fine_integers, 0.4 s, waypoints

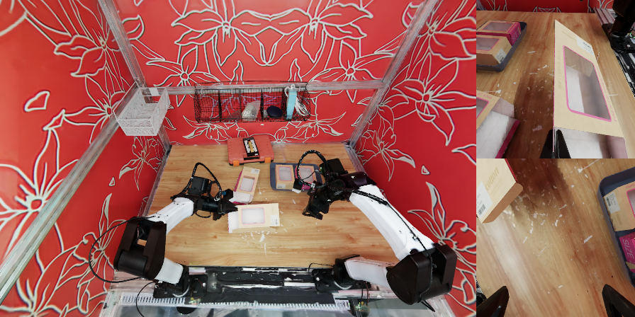R 236 -207 167, 22 35 -91, 89 -45 4, 93. L 251 85 122, 2 -88 -47, -100 -2 0, 1. Camera -135 55 868, 67 1 -74, -3 -100 -4
23603,-20707,16685,-24666,-15276,-5637,9287,25064,8500,12168,15765,-15397,9484,141

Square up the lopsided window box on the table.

22586,-20423,16352,-24094,-15593,-5037,9340,22706,8401,7099,14910,-15867,8761,0
